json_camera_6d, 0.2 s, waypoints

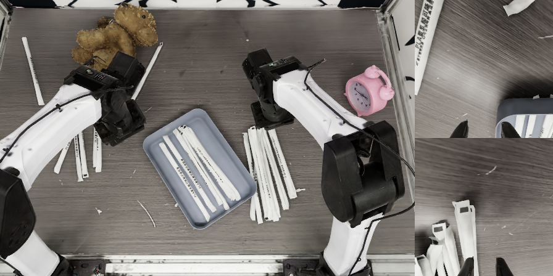R 178 -41 850, 26 28 93, 94 -28 -18, 17. L -192 -9 805, -1 32 95, 85 -50 18, 27. Camera 843, 0 -32 -95
{"right": {"position": [0.178, -0.041, 0.850], "rotation": [-0.212, -0.918, 0.335, 0.943, -0.282, -0.175], "gripper": 0.017}, "left": {"position": [-0.192, -0.009, 0.805], "rotation": [-0.527, -0.808, 0.263, 0.850, -0.496, 0.177], "gripper": 0.027}}

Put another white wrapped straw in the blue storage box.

{"right": {"position": [0.178, -0.041, 0.850], "rotation": [-0.215, -0.918, 0.333, 0.943, -0.283, -0.173], "gripper": 0.016}, "left": {"position": [-0.243, -0.041, 0.803], "rotation": [-0.491, -0.834, 0.250, 0.871, -0.462, 0.170], "gripper": 0.027}}
